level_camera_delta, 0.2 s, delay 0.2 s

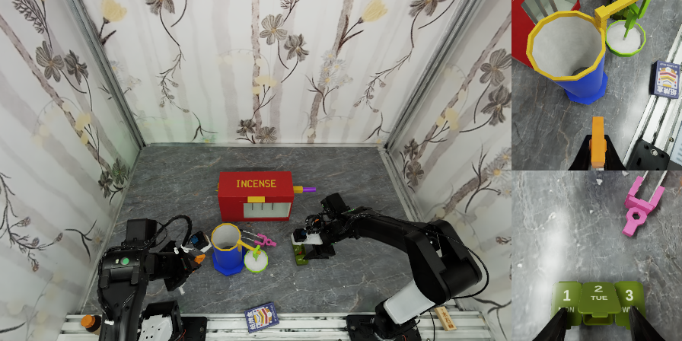R 178 852 356, -58 81 -6, -13 -2 99, 57. L -155 713 253, 53 79 31, 49 2 -87, 13. Camera 891, 1 77 63, 100 -1 0

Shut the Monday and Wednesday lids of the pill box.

R500506500499499500501 L500500500500500500487
